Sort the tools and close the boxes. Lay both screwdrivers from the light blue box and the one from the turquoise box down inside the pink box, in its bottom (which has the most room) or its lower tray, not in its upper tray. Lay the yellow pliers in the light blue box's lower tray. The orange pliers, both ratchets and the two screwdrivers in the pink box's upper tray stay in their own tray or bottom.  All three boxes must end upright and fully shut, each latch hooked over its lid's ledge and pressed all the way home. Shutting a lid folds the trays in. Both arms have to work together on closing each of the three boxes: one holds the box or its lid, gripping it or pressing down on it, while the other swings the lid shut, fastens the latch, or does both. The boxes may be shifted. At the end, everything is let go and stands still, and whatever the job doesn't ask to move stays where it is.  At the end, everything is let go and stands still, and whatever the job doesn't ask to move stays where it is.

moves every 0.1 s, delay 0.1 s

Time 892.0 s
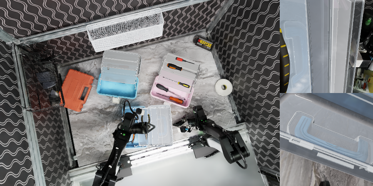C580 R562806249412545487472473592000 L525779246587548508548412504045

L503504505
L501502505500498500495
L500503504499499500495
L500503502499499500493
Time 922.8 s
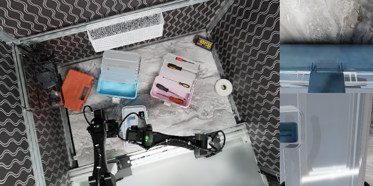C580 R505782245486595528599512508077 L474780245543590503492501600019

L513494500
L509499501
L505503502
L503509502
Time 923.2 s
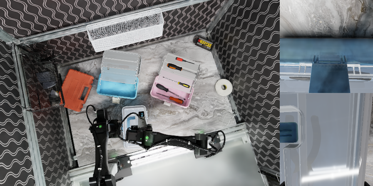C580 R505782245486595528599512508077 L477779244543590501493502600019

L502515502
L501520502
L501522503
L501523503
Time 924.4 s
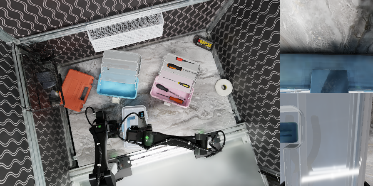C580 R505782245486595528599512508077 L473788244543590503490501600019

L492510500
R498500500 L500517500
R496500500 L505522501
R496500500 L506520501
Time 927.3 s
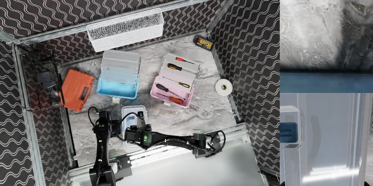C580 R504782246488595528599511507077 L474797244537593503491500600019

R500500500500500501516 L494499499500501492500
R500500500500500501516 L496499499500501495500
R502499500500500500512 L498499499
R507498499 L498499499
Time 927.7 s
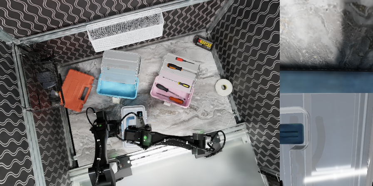C580 R502782246485595528599513507092 L473797244543590504491500600019

R508498499 L498499499
R507498499 L498499499
R508490499 L493496498499500499510
R508482498 L488492498499500500510
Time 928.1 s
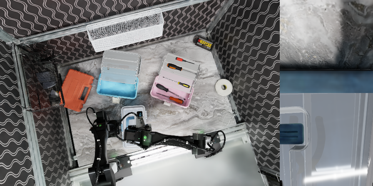C580 R502782246485595528599513507092 L473796244544590504492500600022

R508471497 L482482499499500500519
R507460497 L480474500500501502513
R508464497 L484469499500501502510
R510474496 L490469495
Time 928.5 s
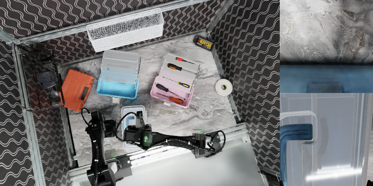C580 R501775245483594528599516507092 L469791245545589505490499600041

R513486496500499495500 L494472493498501502500
R512491497500499495500 L495478494
R510493498500499496500 L495481494
R508494499500500497500 L495484495
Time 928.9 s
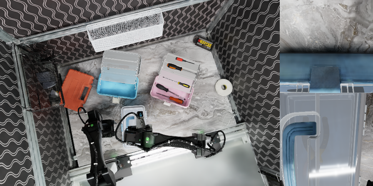C580 R502771245484595528599515507092 L468783245545589504491500600043

R506495499 L495484497
R506495499 L494484498
R505495499 L494486498501500503500
R504496499 L494487498501500503500
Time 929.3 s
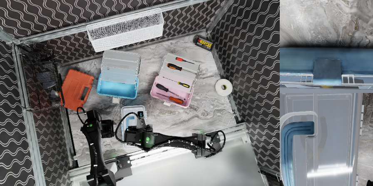C580 R503770245485595528599514507092 L468780244546589503492501600043

R503497499 L494487498501500503500
R502499500 L494488499501500503500
L494490499501500503500
L495493499501500503500
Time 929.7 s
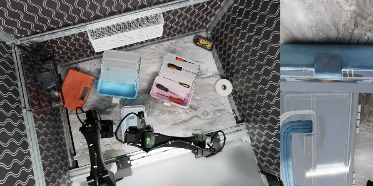C580 R504769244486595528599513507092 L467777244546589503492501600043

L495495499501500503500
L495496500501500503500
L495496501501500503500
L495496501502499503500
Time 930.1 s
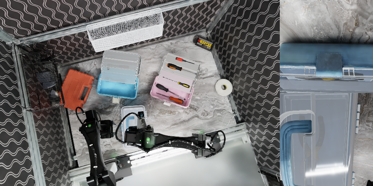C580 R504769244486595528599513507092 L467776244546589502492502600043

L495497501501499503500
L496499499501500503500
L496500499
L497501500
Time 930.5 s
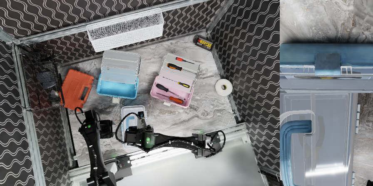C580 R504769244486595528599513507092 L467775244545589503492500600043

hold
hold
hold
hold
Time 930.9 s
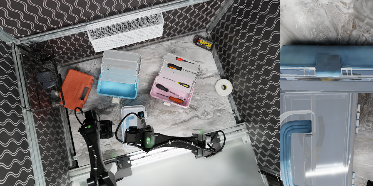C580 R504769244486595528599513507092 L466776244544590503492500600043

hold
R504498507500501501460 L499502508503500502500
R507495514500503501460 L497504516505500503500
R511491526500505504472 L494506531510501505500
R513482538500508508493 L491508543513501507500
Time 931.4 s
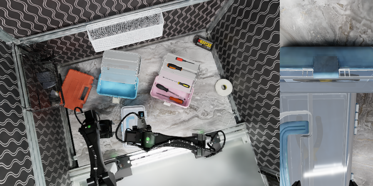C580 R505770246487595528599511506052 L465776245542591505492498600043

R513479537500507510500 L492510543512501507500
R504475536501505515500 L493511546513501507500
R495477533502503518500 L493509549515501508500
R489481535502503520500 L493508555517501508500
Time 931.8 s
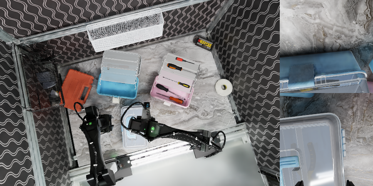C580 R509769259485594530598517496047 L463777256536592515495486599043

R488484525502501516500 L494506544513500506500
R486483527503501517500 L495504545514500506500
R484481528504500519500 L496502548515499506500
R484480533504500522500 L497501555518500507500
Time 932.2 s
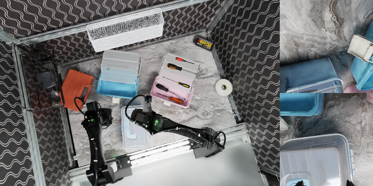C580 R506769269475591533595529492047 L461778269530591528498472596043

R487478527504500519500 L497502545514500505500
R487480531505500520500 L498500546515499505500
R487484533506499521500 L498497549516499506500
R488488539506500522500 L500495556519500506500
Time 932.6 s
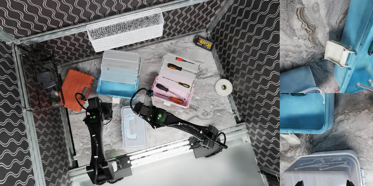C580 R505770278466587536591540489047 L460778278526589537500462592043

R489492544507499523500 L502493560521500506500
R488494543507498525500 L502491560521499506500
R488496539508496526500 L503489560522499505500
R485486527508495523500 L502489547518499504500
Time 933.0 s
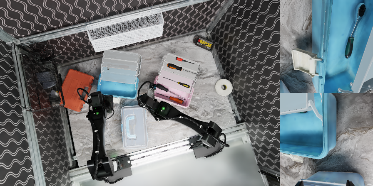C580 R507779292456581539584553486047 L461777293521583552503447584043

R483488516506493522500 L504487547519499503500
R483493507504491521500 L506485550520499503500
R487504502502490519500 L508483554521499504500
R486504503502491516500 L511482557523499503500
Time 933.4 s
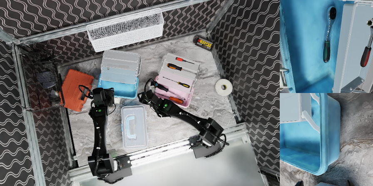C580 R506785294447575538578561488047 L462775302518577562505437577043

R481499506503493514500 L512479557525499503500
R477497506503493512500 L512479555524499502500
R480502504503494508500 L516484555524498502500
R484502504502495506500 L518489553523498501500
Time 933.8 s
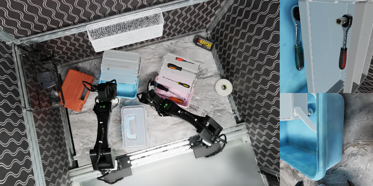C580 R504789295439571535573568490047 L465772315516566573507425566043

R486499504502496505500 L519494548522498501500
R487494504503497505500 L513493538518498500500
R489490504503497505500 L509493532515498500500
R489487504503497506500 L506493528513499499500
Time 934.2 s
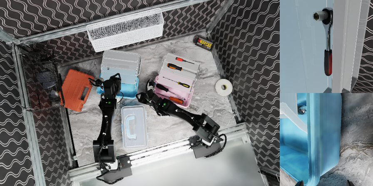C580 R503793295439571534573567490047 L470774325515557581508418556043

R490486504503497506500 L507497527511499499500
R490486504503497506500 L507500524509499499500
R490487503503497505500 L508501520508499499500
R491488503503497504500 L508498517508500500500
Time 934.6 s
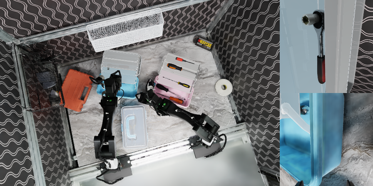C580 R502793296438570534572569491047 L470775330514553584508415552043

R493490503502498503500 L507497517507500500500
R496494502 L506497518507500500500
L506499518507500499500
L506501516506500499500
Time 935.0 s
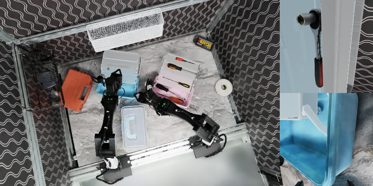C580 R500790296434567534570571494047 L471776333513551585508414551043

L506500513505500499500
R502501500 L506498511506501500500
R502501500 L506496510506501500500
L507496510506501500500
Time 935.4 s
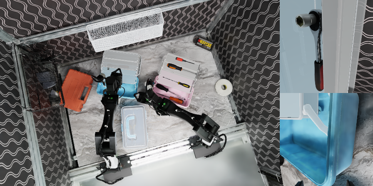C580 R500790296434567534570571494047 L471777334513551585507414551043

L506496509505501500500
L506496509505501500500
L505497508505500500500
L503496506504500500500
L501496504503500500500
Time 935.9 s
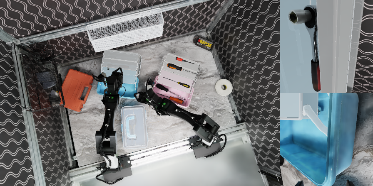C580 R500790296434567534570571494047 L472777335514549586508413548043

L500497502
hold
hold
hold
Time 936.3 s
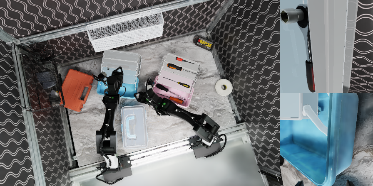C580 R500790296434567534570571494047 L473776336514547587508412546043

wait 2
R498504501 L500504504
R496507503 L501507508
R493511505 L502510511
R490514506 L502512511
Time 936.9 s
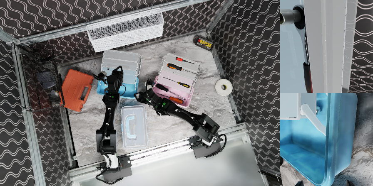C580 R500792296435568533571570493047 L473777338514547587508412546043

R488510507 L503510510
R487505508502500503500 L504508509
R488498507503501504500 L503505505
R490495506503501504500 L502502502
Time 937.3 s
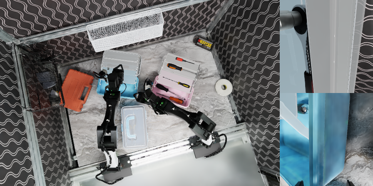C580 R499796297436570533572569492047 L473780341514547587508412547043

R492494505502501503495 L501501500500500499495
R492495504502500503495 L501500500500500499495
R493495503502500502493 L501500500500500500493
R493496503502500502493 L501500500500500500493
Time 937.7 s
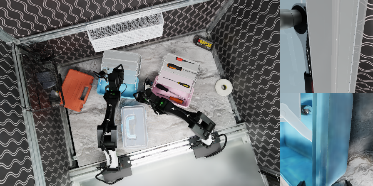C580 R498796298436569533571570493042 L473780342514547587507412547038

R494497503501500502493 L501500500500500500493
R496498502501501501493 L501500500500500500493
R498500501500500501493 L501501500500500500493
R499500500500500500493 L501500500500500500493
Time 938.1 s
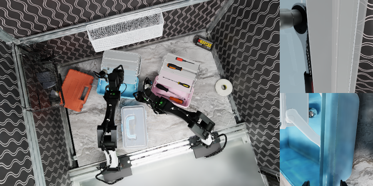C580 R497795299435567535570571494032 L473780342514547587507412547029

R500500500500500500493 L501500500500500500493
R500500499500500500493 L501500500500500500493
R500500499500500500493 L500498500501500500493
R501500500500500500493 L501497500501500500493
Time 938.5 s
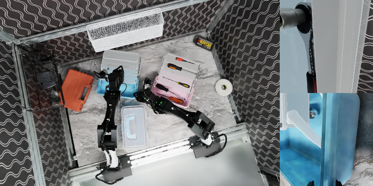C580 R497795299435567535570571494021 L473781342513548587507412548020

R501500500500500500493 L501497500501501500493
R501500499500500500493 L501497500501501500495
R500501499500500500494 L501497500501501500506
R501501499500500500495 L501497500
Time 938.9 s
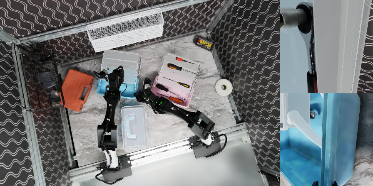C580 R497795299434567535570571494014 L473781342513548587507412548019

R501501499500500500495 L501497500
R501501500500500500495 L501497500
R501501499500500499506 L500493497
L499489494
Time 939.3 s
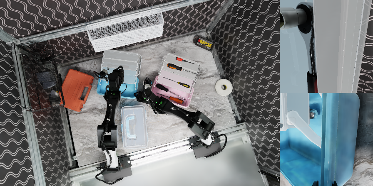C580 R497795299435567535570572493014 L473781342513548587507412548019

L498485487
L497480481
L496477472
L496478467
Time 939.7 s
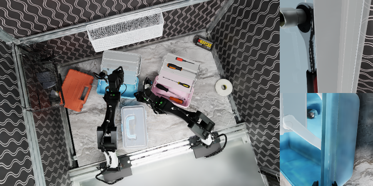C580 R497795299435567535569572493014 L473779339513547587506412547019

L496482463
L496486460
L496492459
L497496460
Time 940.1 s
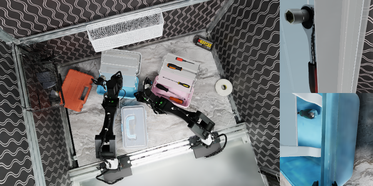C580 R497795299435567535569572493014 L472774329512547587506412547019

L499498470
L499501474499503501500
L500502476499503501500
L500503475499503501500
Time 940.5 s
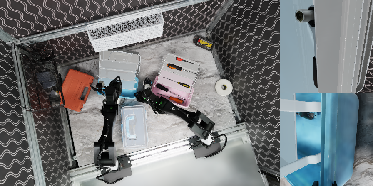C580 R497795299435567535570572493014 L470774321512546588506411546019

L500504477498503501500
L501504480498504501500
L501505482498504501500
L501505482498504501500
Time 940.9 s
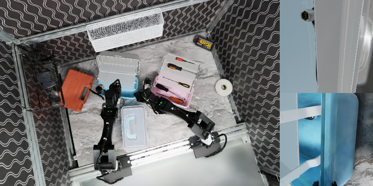C580 R496795299435567535570571493014 L470774317511546588505411546019

L501505482498504501500
L501505482498504501500
L502505484498504501500
L502503487498504501500
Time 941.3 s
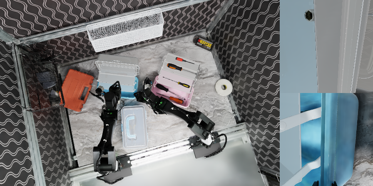C580 R496795299435567535570571493013 L469775314511546588505411546019

L502502490498504501500
L502502490498504501500
L502502490498504501500
L503502491498504501500
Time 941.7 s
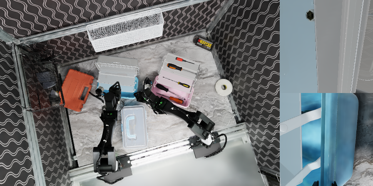C580 R496795299435567535570571493013 L469776314511546588505411546019

L503501492499503501500
L503500495499503501500
L503499497
L502498499
